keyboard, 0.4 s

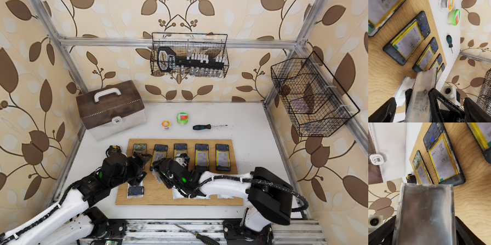R -104 777 339, -60 61 52, 46 79 -40, 71. L -154 735 341, 55 58 60, 31 -81 50, 84. Camera 894, 1 79 61, 100 -1 0

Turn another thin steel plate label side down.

R> a22 f19 s34 i11 q13 l38 x5 L> a26 r4 w47 k12 e13 j27 z6
